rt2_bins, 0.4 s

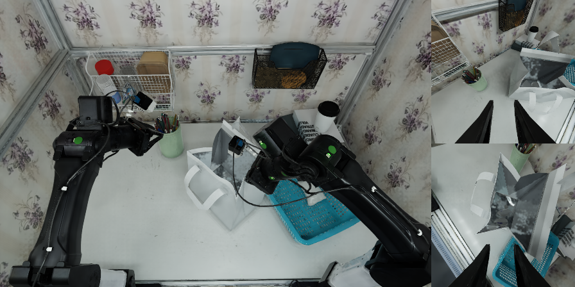R 231 -67 323, 43 35 -83, 82 -54 20, 36. L 342 201 369, 63 -56 -54, -66 -75 1, 30. Camera -145 35 886, 65 -1 -76, -1 -100 0

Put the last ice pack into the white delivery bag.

0 109 98 127 138 138 122 154 128 128 128 128 128 128 169
